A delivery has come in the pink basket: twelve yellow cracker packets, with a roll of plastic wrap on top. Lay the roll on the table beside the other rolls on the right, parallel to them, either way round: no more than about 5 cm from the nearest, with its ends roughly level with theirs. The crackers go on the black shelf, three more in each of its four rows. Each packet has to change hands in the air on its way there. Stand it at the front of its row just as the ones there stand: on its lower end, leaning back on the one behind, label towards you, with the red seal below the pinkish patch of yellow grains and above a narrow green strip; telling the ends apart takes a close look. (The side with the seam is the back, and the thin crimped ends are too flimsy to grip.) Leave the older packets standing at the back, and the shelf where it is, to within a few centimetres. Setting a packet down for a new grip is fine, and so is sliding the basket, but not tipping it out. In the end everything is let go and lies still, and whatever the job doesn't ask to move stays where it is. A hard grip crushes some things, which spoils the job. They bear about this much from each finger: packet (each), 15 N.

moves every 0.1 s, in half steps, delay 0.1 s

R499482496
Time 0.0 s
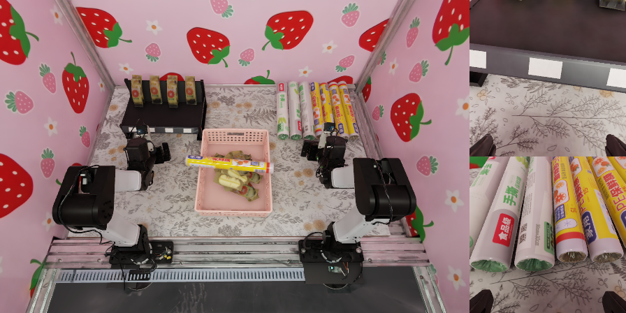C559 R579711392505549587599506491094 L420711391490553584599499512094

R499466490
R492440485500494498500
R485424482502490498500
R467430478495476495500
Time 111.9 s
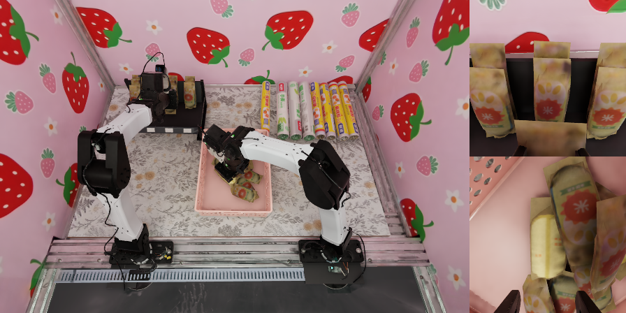C559 R497707356491598516572495569048 L435685431500561579600502498032

hold
R500504502 L500502502
R500510502 L501504506
R501516504 L501504510
R501522504 L499508510
R503524504 L499508508
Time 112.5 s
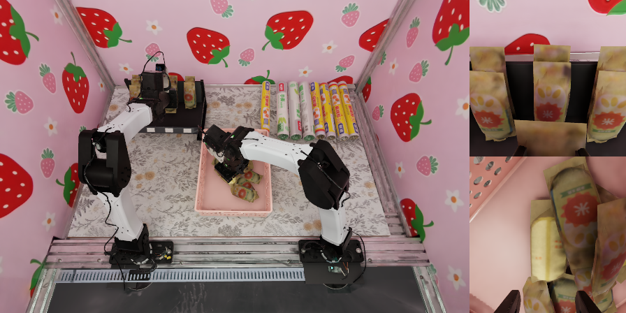C559 R497708356491598516572495569048 L436685433500560580600502498032

R503522504 L499508506
R503520504 L501506506
R501520504 L501506508
R501520506 L501506508
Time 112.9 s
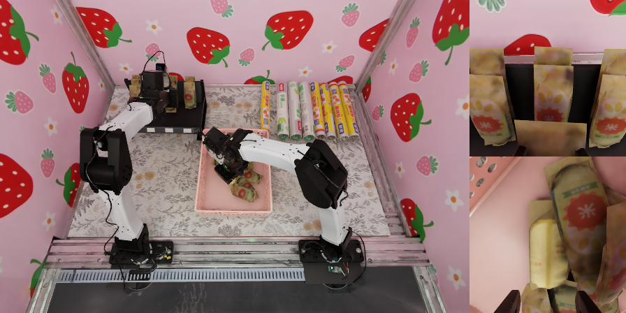C559 R497711357491598516572495569048 L435685434500561580600502499032

R501522506 L501508508
R503522506 L501508508
R503522504 L501508508
R503518504 L501508506
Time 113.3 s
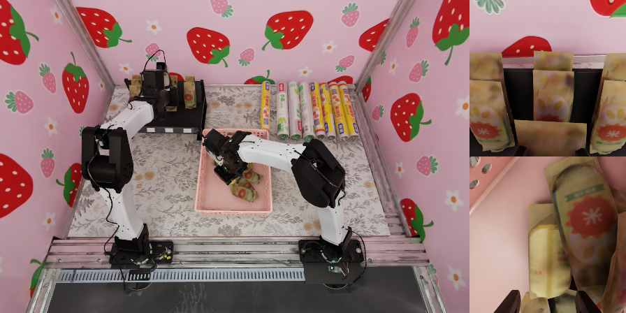C559 R496713357491598516572495569048 L435686435499560580600502499032

R501518504 L501510504
R501518504 L501512504
R503522504 L501514506
R503524504 L501514506
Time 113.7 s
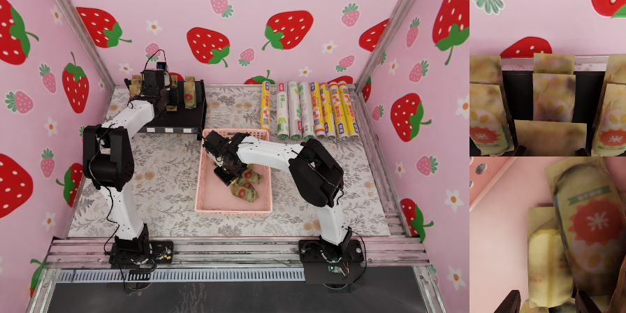C559 R496716357491598516572495569048 L435687437499561580600502499032

R503522504 L503514506
R503522506 L503512504
R503522506 L503512504
R503522506 L502512502
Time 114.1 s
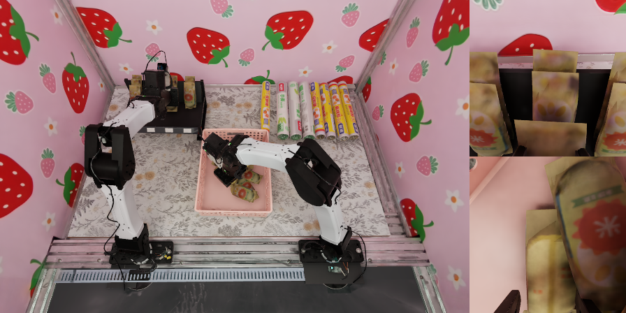C559 R495719358491598516572495569048 L435689437499561579600503499032

R503520506 L502514500
R505514505500500500495 L502514500
R505510505500500500495 L502516498
R506506503500500500495 L501518496
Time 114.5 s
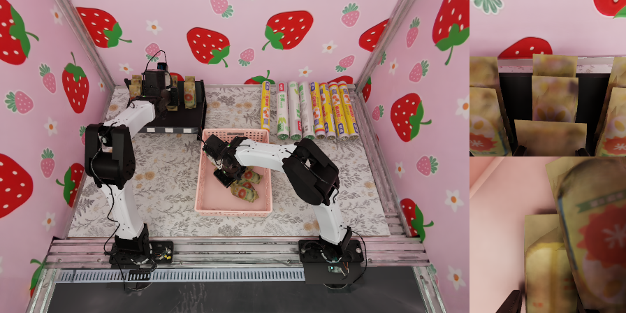C559 R495721358491598516572495569044 L435688438499560580600502499032

R506504503500500498495 L501516494
R506504503500500498495 L501516494
R506504503498500498495 L501516494
R506504501498500498495 L503516494
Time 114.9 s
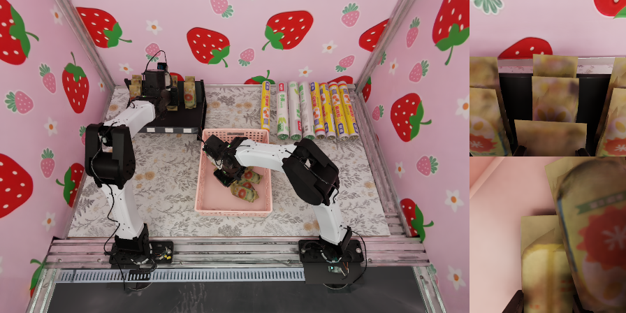C559 R495721358491598517572495569038 L435688438499560580600502499032

R506504501498500498495 L503514494
R502502500500498500495 L501510496
L502504498
hold
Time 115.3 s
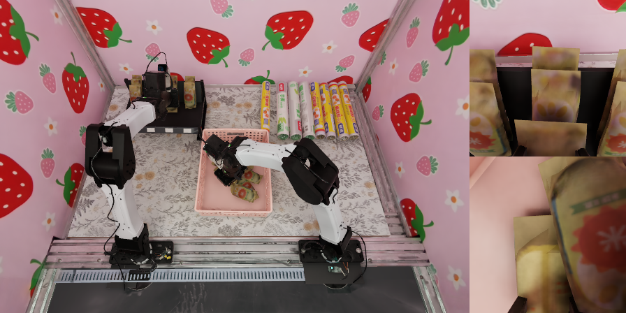C559 R495722359491598517572495569032 L435690438499561579600503499032

hold
hold
L500502500498500500521
L500502500498500500521
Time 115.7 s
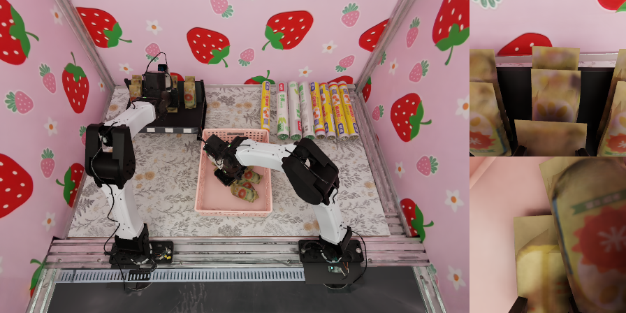C559 R495722359491598517572495569032 L435690437499561579600503499036

L500502500500500500512
R500500500
hold
hold
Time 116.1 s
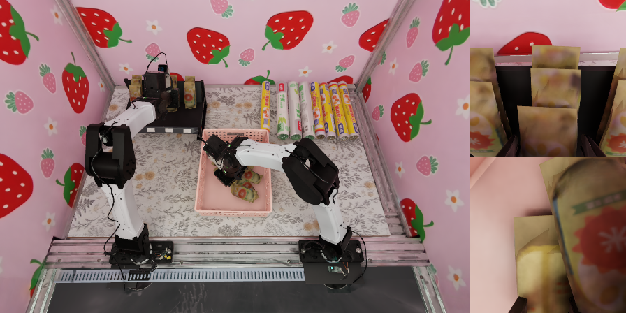C559 R495722359491598517572495570032 L435690437499561579600503499052

hold
R504482497 L500488488
R505462495 L501476474
R511434490 L501458460500500500512
R513406488 L503432447504500499512
R509376489502498514500 L509404432507506493506
R497358492502496528500 L517398417509512489500
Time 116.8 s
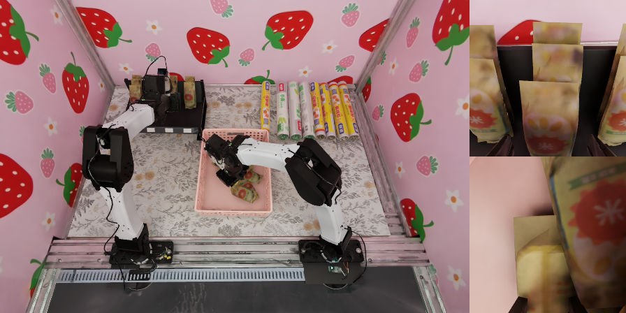C559 R498718356494599514571494570032 L435690432499564577600503499063

R490378497502492542500 L533418411505522479500
R482408498499490551500 L544444409502532471500
R479438497495486555500 L553466412502538467500
R471452496494484559500 L553474414499540464500
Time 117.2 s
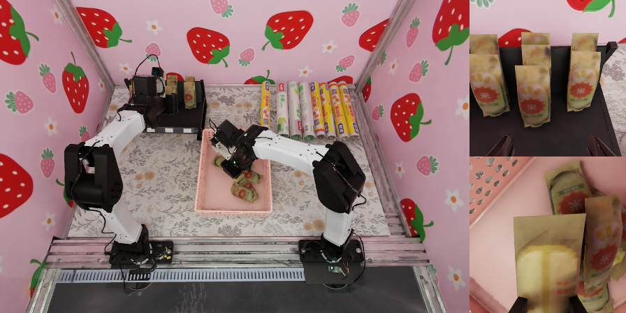C559 R500704356478596514570506571032 L439680419513561578599494488063

R460444501497482565500 L555468416501542464500
R452432504499482571500 L560456419505542461500
R446422505504480572500 L562454417507544461500
R448418505504480572500 L564454417507544459500
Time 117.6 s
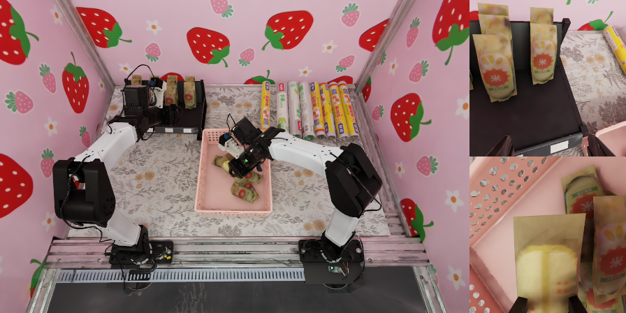C559 R500704356455589507563526573032 L445680407537559572593477471063

R448416503504480572500 L562452417509544459500
R450414505504480574500 L562450417509544459500
R452410502504480574500 L561448415509544459500
R454406502506480574500 L559448415509544459500
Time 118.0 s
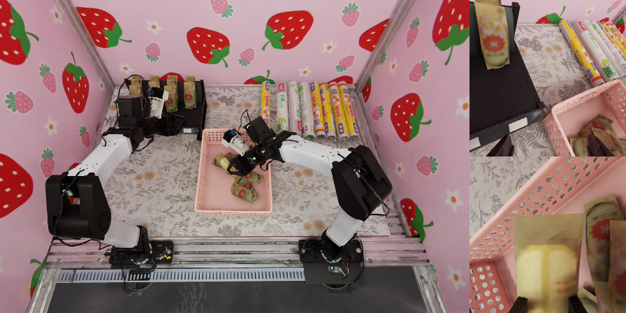C559 R497700356432573501550545574032 L453678395560550562580461454063

R456400502506480574500 L559448413509544459500
R458396502504480574500 L557450414509544459500
R458392504504480576500 L557448412509544459500
R460392503504480574500 L555448412509544459500
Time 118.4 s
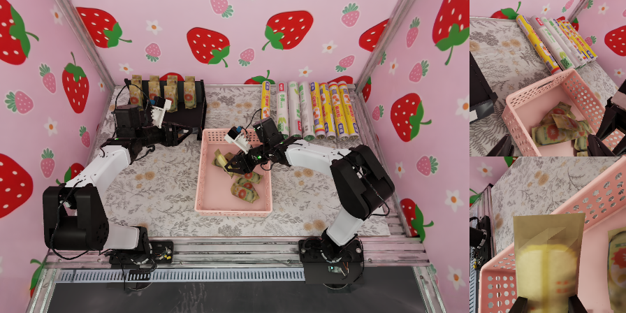C559 R494696357414551496531558576032 L461676383579537549562448441063

R468410500505482556500 L540452434508534469500
R472418500503484550500 L536452441508532473500
R476422499502484546500 L533454445509528475500
R480430499502486544500 L533460441507528475500
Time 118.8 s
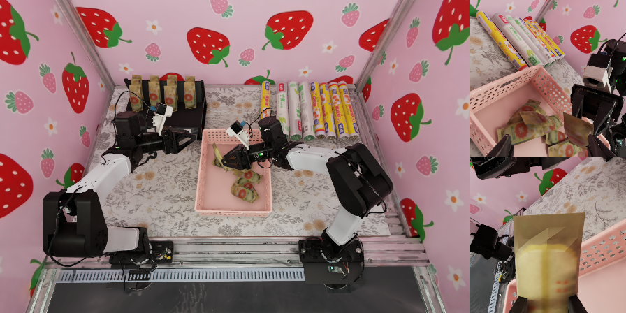C559 R490687357404528491512563576031 L466673374590524537544441433063

R480432501501486540500 L531462443505526477500
R482430500505488536500 L526462452506524481500
R484430500506490531500 L523464459508520483500
R488436498506490527500 L519466463506518487500
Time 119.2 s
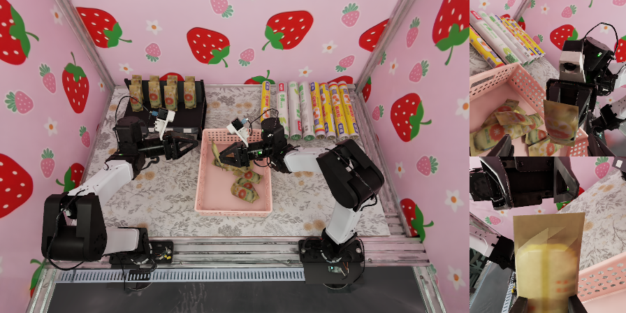C559 R487683358402513488499566575031 L470671368595515528531437429063

R491450495505492522500 L516470470507514489500
R491456495502492518500 L513470474507512491500
R491458495502492516500 L512474472507512491500
R489458495502492516500 L512476472505512491500
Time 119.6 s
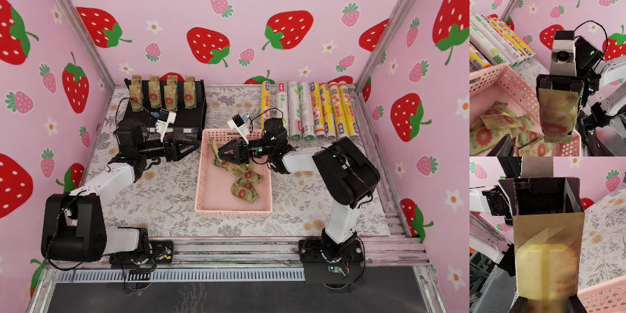C559 R486678358401504486492565575031 L471670366596511524525436427063

R490462497504494514500 L513476474505510493500
R492466497505494509500 L509478479505508493500
R494470499505496509500 L508480483503506496500
R494472499505496507500 L506480485504506497500
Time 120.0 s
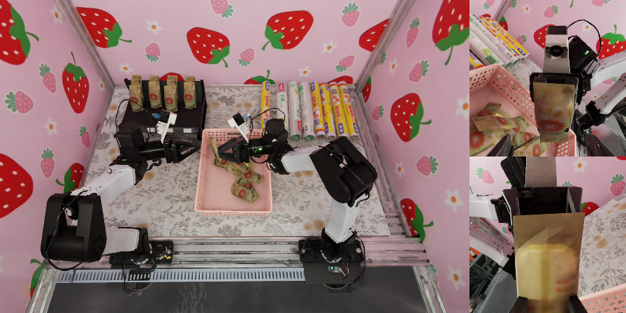C559 R486677358401501485489566574031 L472669364597508522522436426063

R494474499505496507500 L506480485504506497500
R494476499505496505500 L504482485504506497500
R494480499505496505500 L505484489
R494484501504498503500 L501490494
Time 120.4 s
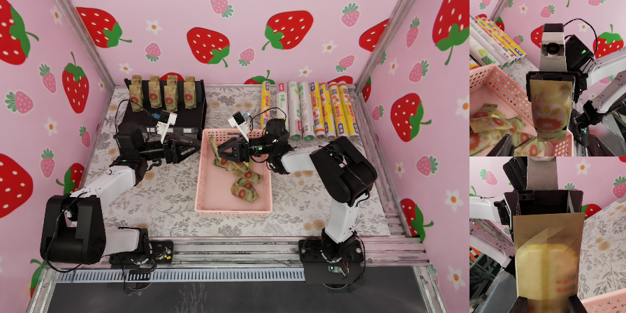C559 R486675358401499484487565575031 L473667362598507520520437425063

R496490501 L502494498
R496496499
hold
hold
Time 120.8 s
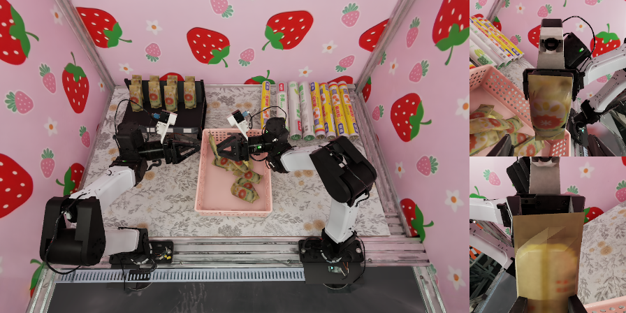C559 R485673358401498484486564576031 L473667362598507519519436425063

hold
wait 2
L519496506504496499500
L534494510506494497500
L532494512504492497500
